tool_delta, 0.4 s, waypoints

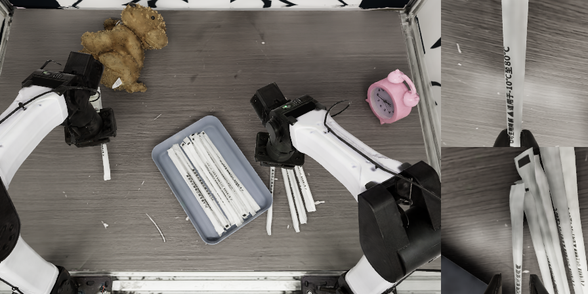R 127 798 235, 0 100 -2, 99 -1 -12, 21. L -274 778 280, -1 100 -1, 98 1 21, 7. Camera 843, 0 95 32, 100 0 0

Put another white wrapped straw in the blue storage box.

R506500530500500499499 L500500500500500500499
